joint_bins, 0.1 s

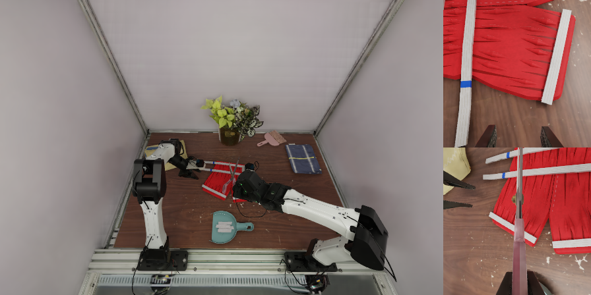R joints 53 85 61 -26 10 58, 259 0 163, 52 41 -75, 0 -88 -48, 9. L joints -1 125 93 -66 39 104, 387 193 64, -10 -64 -76, -98 19 -3, 36. Camera -98 64 895, 63 0 -78, 0 -100 0

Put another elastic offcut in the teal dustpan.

128 128 128 128 128 128 0 129 136 140 122 132 131 98
